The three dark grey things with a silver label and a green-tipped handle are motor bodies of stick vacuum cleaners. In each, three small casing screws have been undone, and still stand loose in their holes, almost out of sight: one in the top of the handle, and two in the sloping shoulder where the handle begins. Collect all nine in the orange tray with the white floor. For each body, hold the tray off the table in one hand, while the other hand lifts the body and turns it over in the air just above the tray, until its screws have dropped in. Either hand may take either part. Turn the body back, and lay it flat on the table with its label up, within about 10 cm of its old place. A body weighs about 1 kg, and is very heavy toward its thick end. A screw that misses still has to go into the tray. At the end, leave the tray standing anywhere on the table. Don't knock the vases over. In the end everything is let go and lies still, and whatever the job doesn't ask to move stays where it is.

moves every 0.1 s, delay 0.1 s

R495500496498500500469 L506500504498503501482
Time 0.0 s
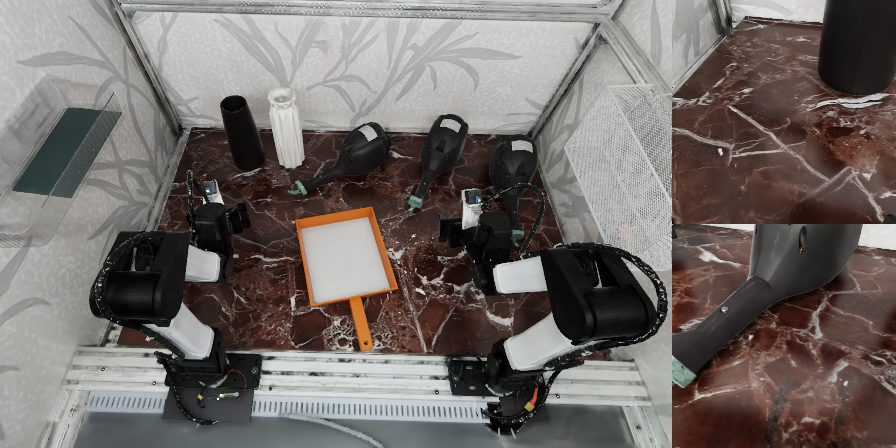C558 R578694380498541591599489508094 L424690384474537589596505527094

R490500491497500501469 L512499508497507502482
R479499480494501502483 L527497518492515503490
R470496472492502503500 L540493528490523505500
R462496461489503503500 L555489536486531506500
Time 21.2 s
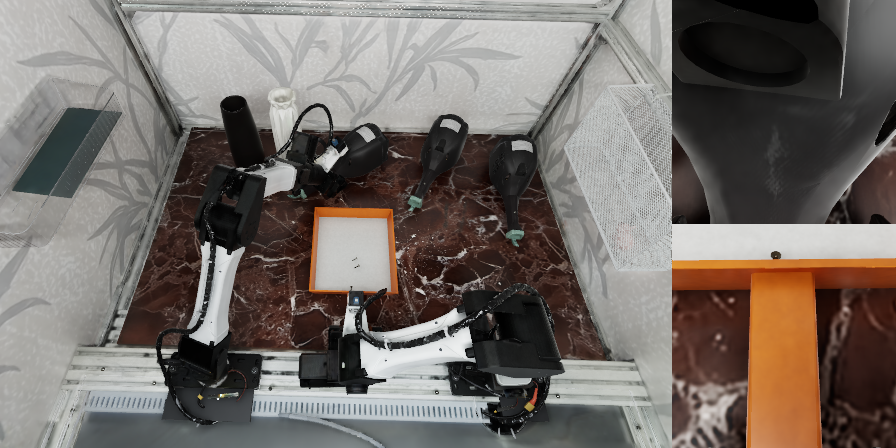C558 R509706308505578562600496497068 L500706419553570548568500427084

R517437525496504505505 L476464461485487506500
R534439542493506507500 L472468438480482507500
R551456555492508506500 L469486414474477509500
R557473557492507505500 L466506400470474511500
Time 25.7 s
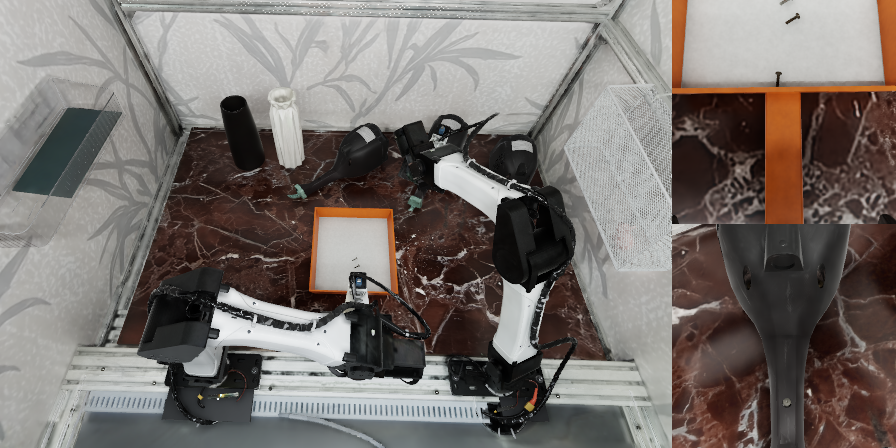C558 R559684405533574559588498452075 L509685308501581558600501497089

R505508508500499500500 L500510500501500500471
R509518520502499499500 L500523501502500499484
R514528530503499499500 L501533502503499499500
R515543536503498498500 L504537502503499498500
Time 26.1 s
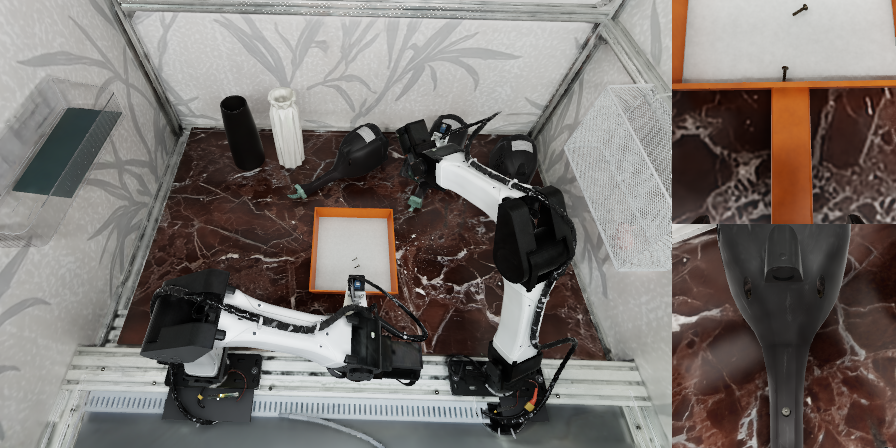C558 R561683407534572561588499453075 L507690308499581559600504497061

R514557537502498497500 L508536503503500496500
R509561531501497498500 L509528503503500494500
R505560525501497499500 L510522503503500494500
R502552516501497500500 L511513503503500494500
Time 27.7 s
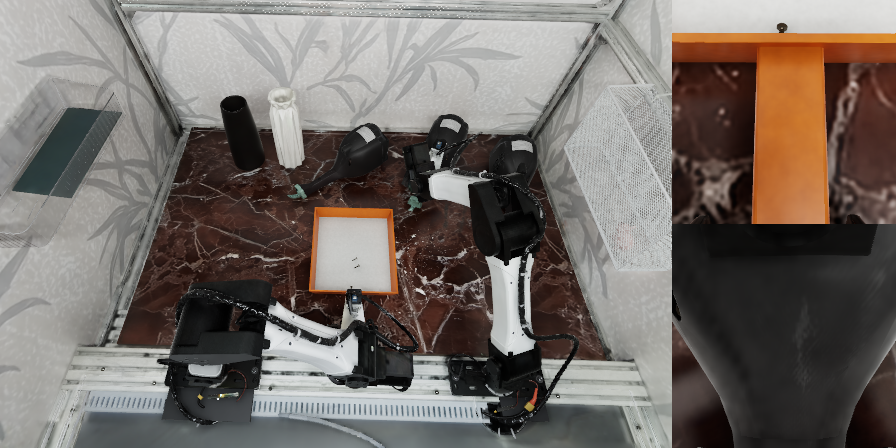C558 R567709420535568565589498454075 L508706309500579561600501499061

R500505498
R501505498
R500504497
R501504497
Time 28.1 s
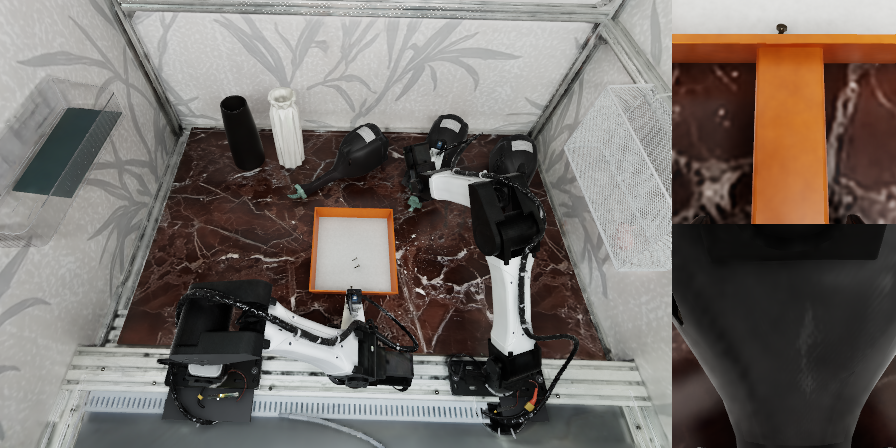C558 R567709421534568566589500454075 L508706309500579561600501498061

R501504497
R501504497
R501504497
R501504497
R501504497
R501504497498500499460 L500499500500500500460
R501504497498500499460 L500499500500500500460
R501504497498500499460 L500499500500500500460
R501504497498500499460 L500499500500500500473
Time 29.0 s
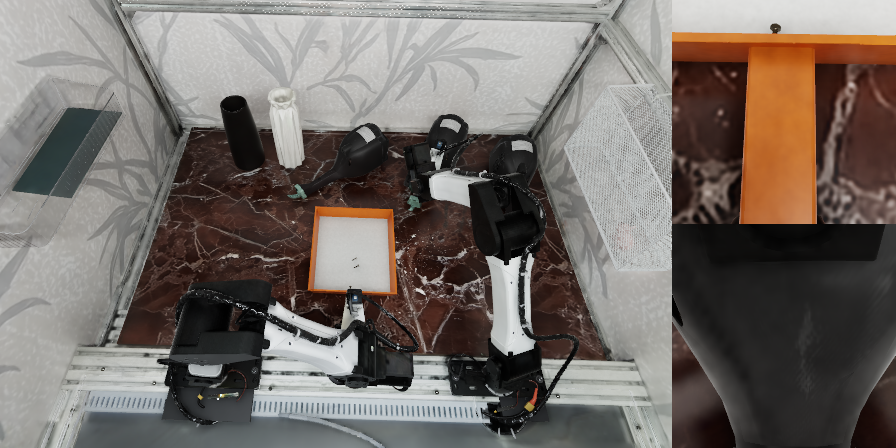C558 R567709421534567566589500454044 L509706309500579561600501498028

R501504497498500499460 L500499500500500500473
R501504497498500499460 L500499500500500500473
R501479509507502500490 L500496500
R501455521516504501490 L500493500
R502424528525506502490 L500485500
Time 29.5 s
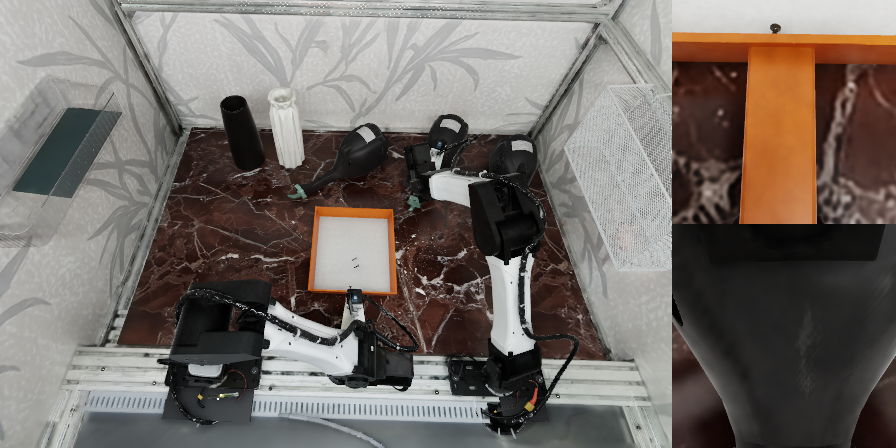C558 R567709421534567566589500454044 L508706309500579561600501498028

R504392536533509503490 L500477500
R504358533540506503490 L501469500
R505324531546503503490 L504464500
R497301520551492501490 L503467499
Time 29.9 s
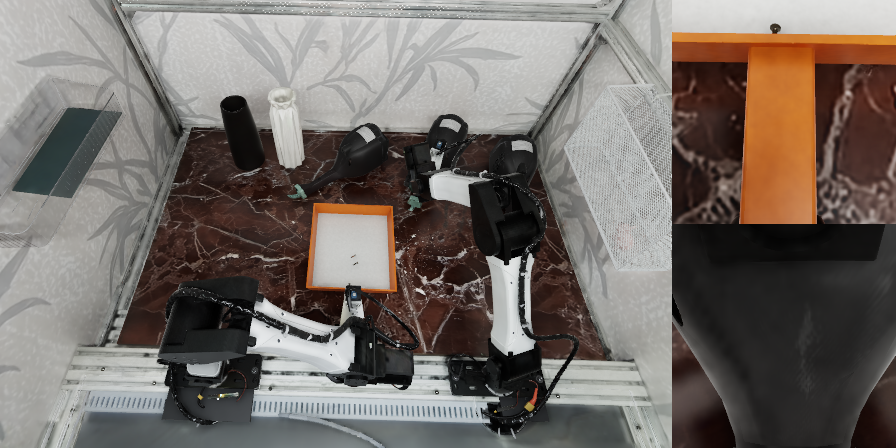C558 R568708420533568565590497456044 L508698309501580560600500498028

R488280512558483501490 L501472499
R487285522561487504490 L499483499
R488295539564495508490 L500490499
R480288538571489508490 L502492498
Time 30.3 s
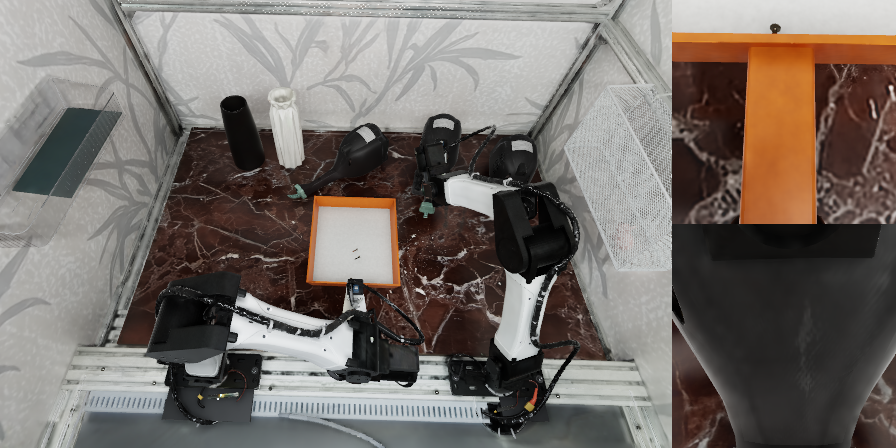C558 R566699411523571567597492476044 L508693309500580561600501498028

R472281523574480506490 L504490497
R475288520570483508490 L505490497
R479291525569488511490 L505492498
R482293531569493514490 L504494499
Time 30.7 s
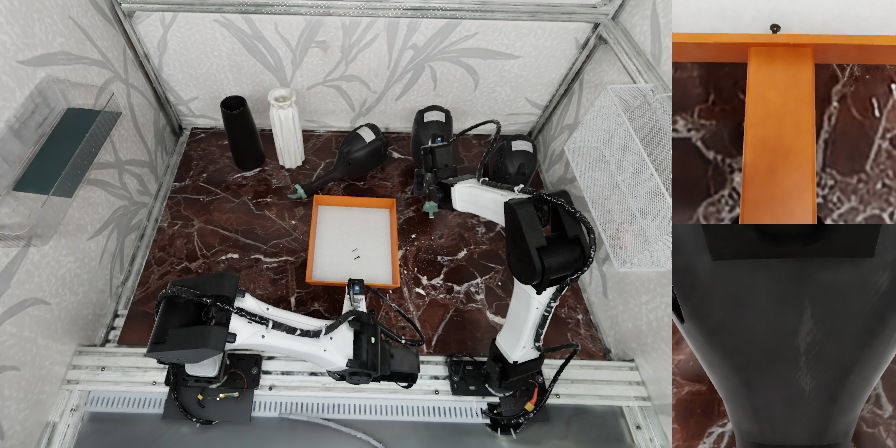C558 R564694409514567573599489491044 L508692309499580561600503498028

R485295534569497516490 L504494499
R487297532568499517490 L505494499
R477284520574488513490 L505494499
R478286521573490514490 L504495499
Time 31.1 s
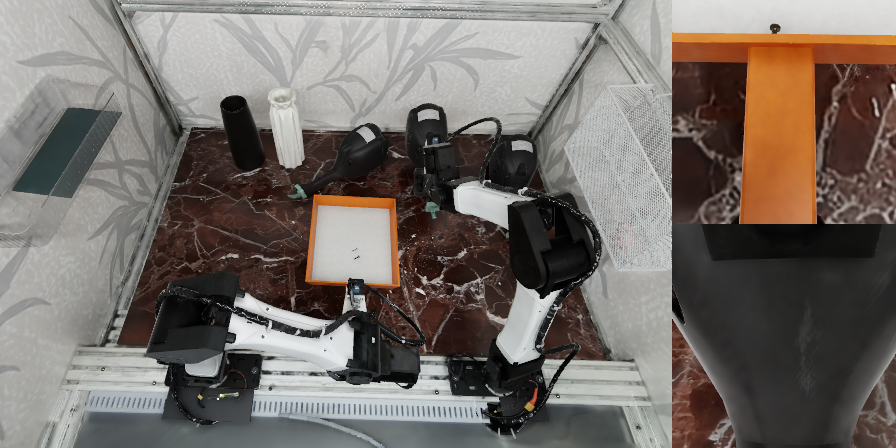C558 R562692408509566575599487499044 L508691309500580561600502498028

R478287523573491515490 L503497499
R479289523572491516490
R479290522572492516490
R480290523571493517490
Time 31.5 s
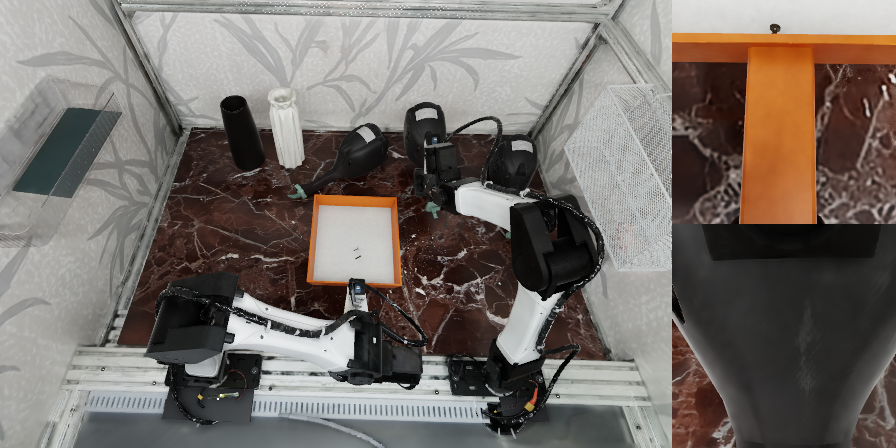C558 R562691408508565576599486501044 L509691308500580561600501498028

R480290523571493517490
R481290524571494518490
R481290524571494518490
R481290524571494518490
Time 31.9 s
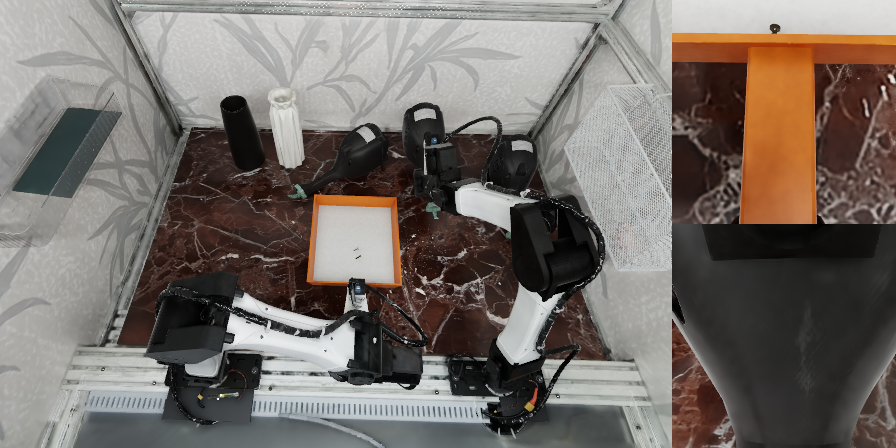C558 R561691408507565576599486503044 L509691308500580561600501498028

R482293524570494518490
R472287511574483512490
R463293497576472503490
R454302482577463494490
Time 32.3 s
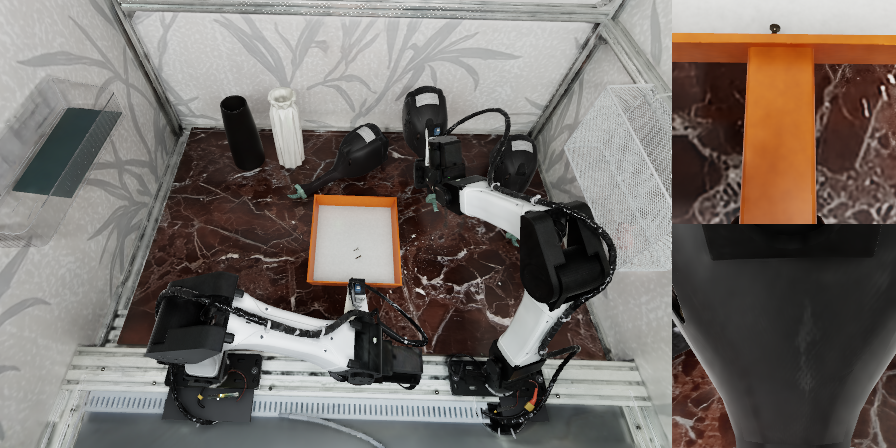C558 R559676410503553585599488504044 L509690308500580561600501498028

R445315468577456485490
R436326455577450477490
R429336445579446470490
R424340439582443466490
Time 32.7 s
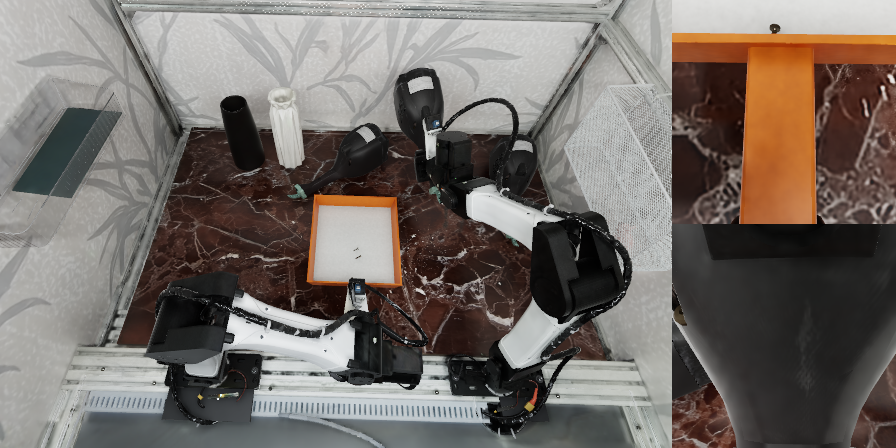C558 R554668409492543590596478519044 L509690308500580561600501498028

R420341434586442463490
R418341429592440461490
R415341423598437457490
R408342415605433453490
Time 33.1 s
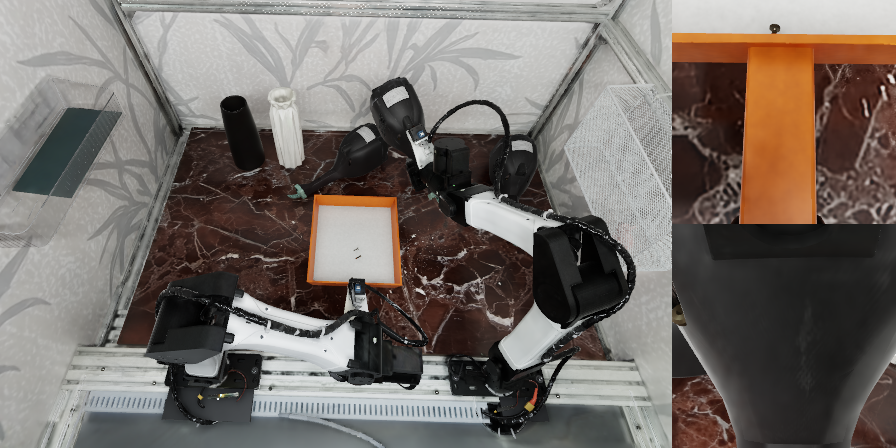C558 R549670406482544588589468534044 L509690308500580561600501498028

R399343407612429447490
R389347398620424440490
R390348398619425441490
R390349398618426442490
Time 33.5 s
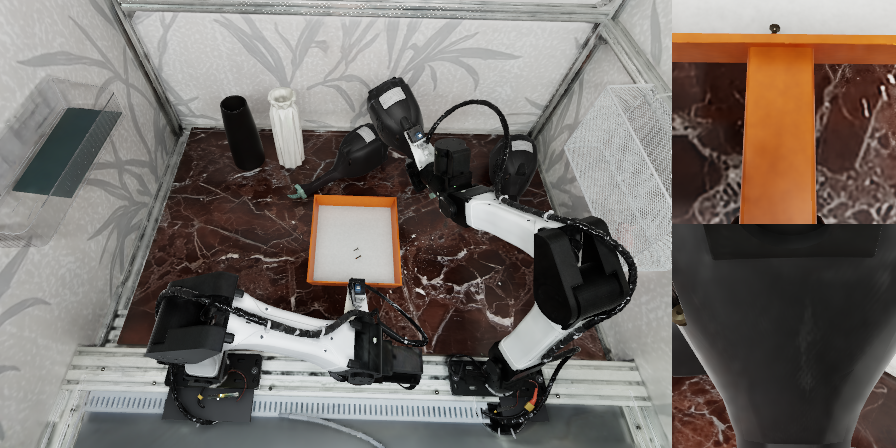C558 R548669406481542589587465535044 L509690308500580561600501498028

R391351398616426443490
R392351399615427444490
R393351399615428446490
R395350400614429447490
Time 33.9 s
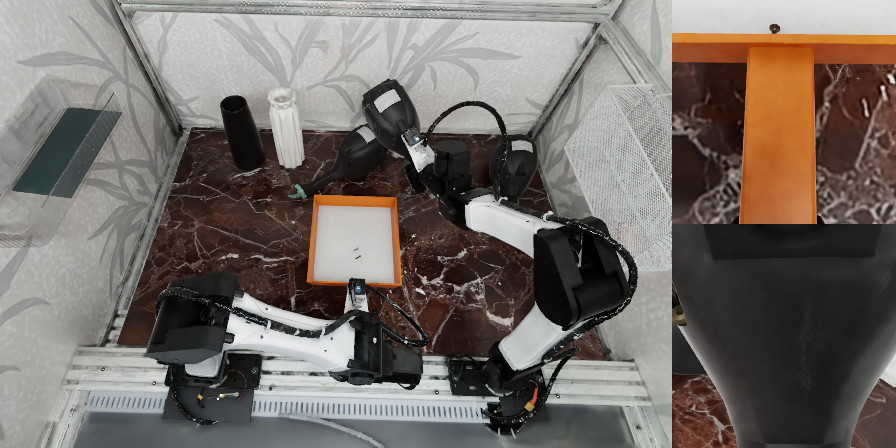C558 R547669405479541589584461538044 L509690308500580561600501498028

R389351393621426443490
R390351394621427444490
R392351395620427446490
R393351395619428447490
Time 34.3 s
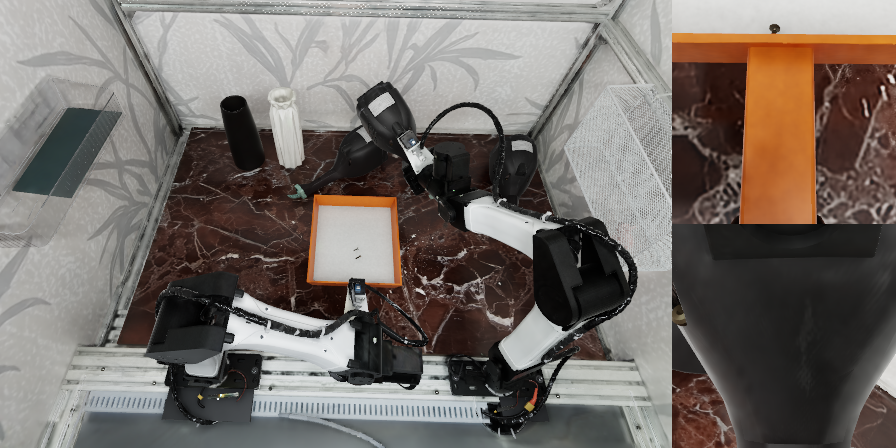C558 R546669405476539589581457541044 L509690308500580561600501498028

R394352396618429448490
R395352396617430449490
R388354389624426444490
R390354389623427445490
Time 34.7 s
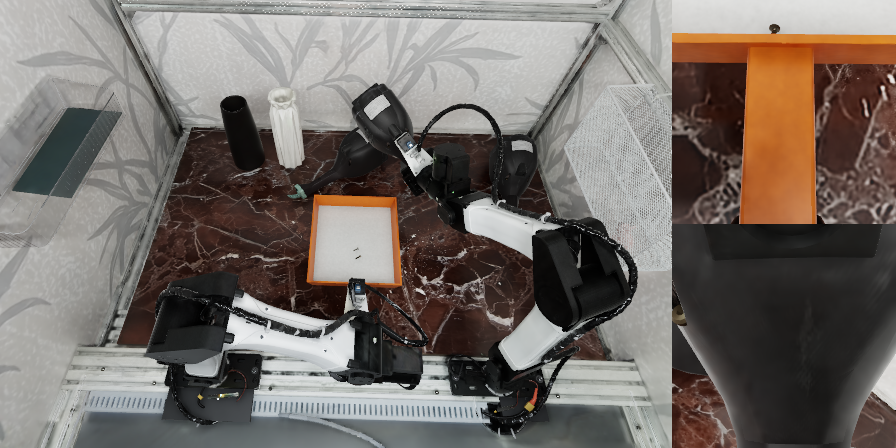C558 R544669404474538589577453543044 L509690308500580561600501498028

R392354390622428447490
R393354391622429448490
R395354392621430450490
R397355393620431451490
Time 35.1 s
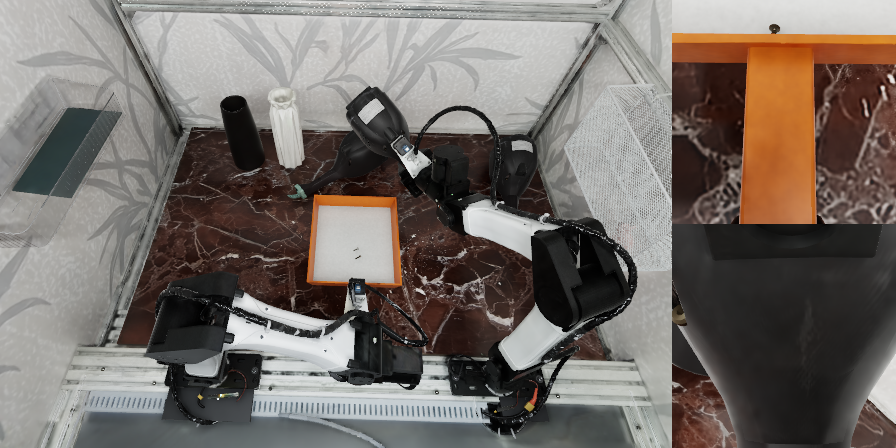C558 R542669404471536588573449545044 L509690308500580561600501498028

R392355387625428448490
R393355388624429450490
R395356388623430451490
R397356389622431453490
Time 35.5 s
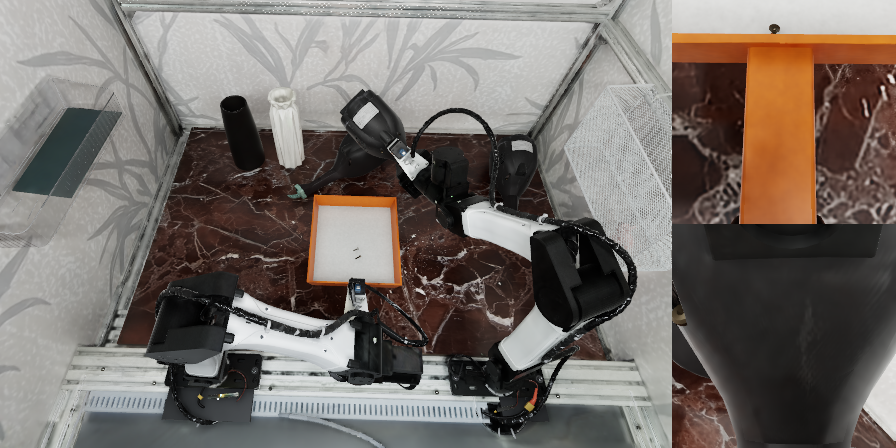C558 R540668403467534588568444547044 L509690308500580561600501498028

R393357384628429450490
R395357385626430452490
R397357386625431454490
R394357382630430453490
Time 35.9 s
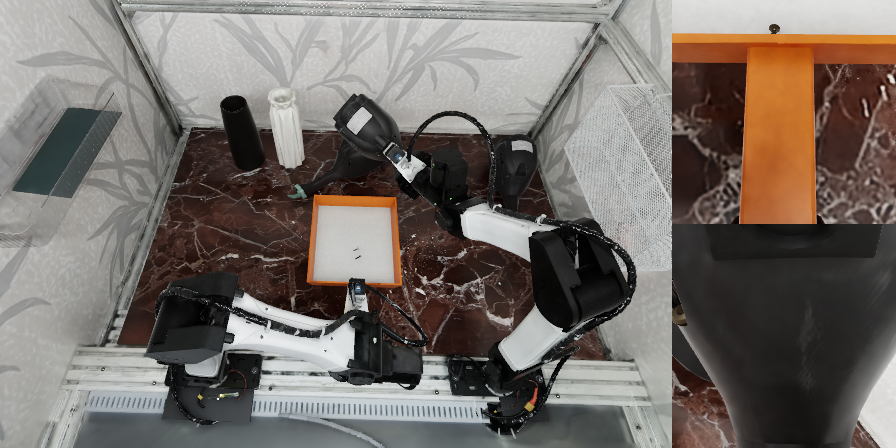C558 R538668402463532587563439549044 L509690308500580561600501498028

R396358383628431455490
R399358384626432457490
R396359380631431456490
R399360381629433458490
